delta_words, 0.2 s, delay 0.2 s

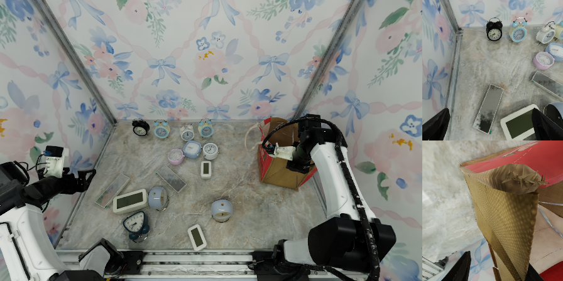R 328 580 353, 17 95 26, 36 -31 88, 49. L -457 535 290, 6 60 80, 100 0 -7, 92. Camera 796, 0 78 63, 100 0 0

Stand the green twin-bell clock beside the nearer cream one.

R left 5 up 2 away 4 tipaway 2 tipleft 2 open 1 L right 0 tipaway 0
